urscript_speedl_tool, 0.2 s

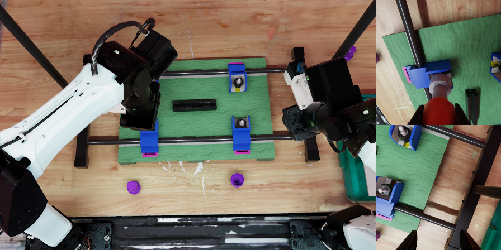R 215 712 257, -13 92 36, 94 0 35, 49. L -115 726 261, 1 100 0, 15 0 99, 30. Camera 846, -3 95 32, 100 3 0

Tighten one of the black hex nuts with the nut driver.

speedl(in_tool([0.000, 0.000, 0.000, 0.00, 0.00, 0.00]), a=5) # right
rq_move(121) # right
speedl(in_tool([0.001, -0.003, 0.032, 0.00, 0.00, 0.00]), a=5) # left
rq_move(208) # left
